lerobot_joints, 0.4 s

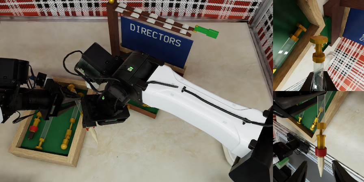R joints 56 110 105 -66 -22 40, 202 88 194, -13 46 -88, 28 -84 -47, 42. L joints -4 81 46 -26 46 -54, 299 160 132, 28 -74 -61, 49 -44 76, 14. Camera -6 0 755, 47 -4 -88, -2 -100 3
{"right_j1.pos": 55.6, "right_j2.pos": 110.3, "right_j3.pos": 104.6, "right_j4.pos": -66.1, "right_j5.pos": -21.6, "right_j6.pos": 39.7, "right_grip.pos": 49, "left_j1.pos": -4.4, "left_j2.pos": 81.4, "left_j3.pos": 46.0, "left_j4.pos": -26.1, "left_j5.pos": 46.1, "left_j6.pos": -54.4, "left_grip.pos": 16}

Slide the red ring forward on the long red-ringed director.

{"right_j1.pos": 55.3, "right_j2.pos": 109.4, "right_j3.pos": 104.6, "right_j4.pos": -67.1, "right_j5.pos": -21.5, "right_j6.pos": 40.1, "right_grip.pos": 49, "left_j1.pos": -4.6, "left_j2.pos": 81.5, "left_j3.pos": 46.1, "left_j4.pos": -26.2, "left_j5.pos": 46.6, "left_j6.pos": -54.3, "left_grip.pos": 0}
